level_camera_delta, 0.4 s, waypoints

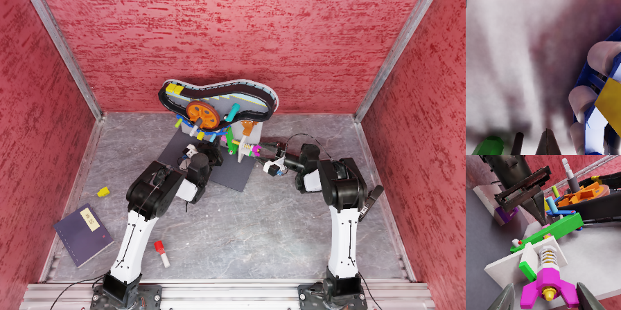R 126 856 609, -93 2 38, 16 -89 42, 55. L -36 859 665, 30 0 95, -33 -94 11, 0. Camera 962, 2 82 57, 100 -3 0

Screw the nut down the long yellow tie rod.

R500499502500500500495 L500500500
